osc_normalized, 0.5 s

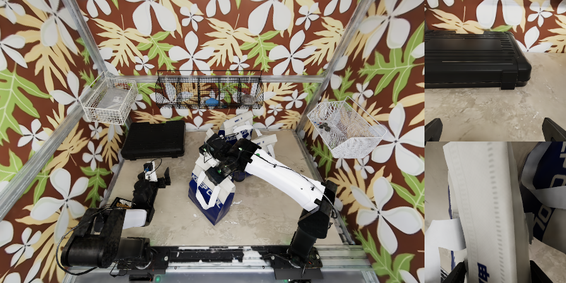R 255 12 236, 27 26 -93, 70 -72 1, 58. L 349 294 125, 98 0 -20, 1 -100 3, 94. Camera -97 26 839, 66 0 -75, -1 -100 -1

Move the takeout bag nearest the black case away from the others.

[-0.012, 0.009, -0.006, 0.009, -0.006, 0.017, -0.15, 0.000, 0.000, 0.000, 0.000, 0.000, 0.000, -1.00]
